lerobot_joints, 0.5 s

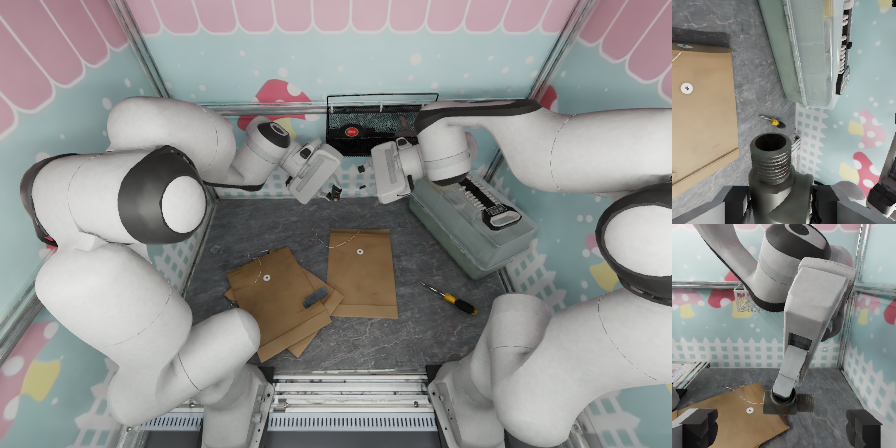R joints 72 -13 -55 -136 73 123 -76, 458 -38 367, 0 93 -37, 100 0 0, 74. L joints 32 9 -47 -121 -52 102 66, 459 45 318, -38 -76 -52, 1 -57 82, 34. Camera -127 37 887, 63 0 -78, 0 -100 -1
{"right_j1.pos": 71.6, "right_j2.pos": -13.3, "right_j3.pos": -54.9, "right_j4.pos": -135.6, "right_j5.pos": 72.5, "right_j6.pos": 123.4, "right_j7.pos": -75.8, "right_grip.pos": 94, "left_j1.pos": 32.5, "left_j2.pos": 8.8, "left_j3.pos": -46.6, "left_j4.pos": -121.0, "left_j5.pos": -51.6, "left_j6.pos": 102.4, "left_j7.pos": 65.5, "left_grip.pos": 43}

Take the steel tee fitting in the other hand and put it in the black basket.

{"right_j1.pos": 71.6, "right_j2.pos": -13.3, "right_j3.pos": -54.9, "right_j4.pos": -135.6, "right_j5.pos": 72.5, "right_j6.pos": 123.4, "right_j7.pos": -75.8, "right_grip.pos": 96, "left_j1.pos": 32.9, "left_j2.pos": 7.7, "left_j3.pos": -46.8, "left_j4.pos": -120.4, "left_j5.pos": -54.6, "left_j6.pos": 100.7, "left_j7.pos": 66.5, "left_grip.pos": 0}
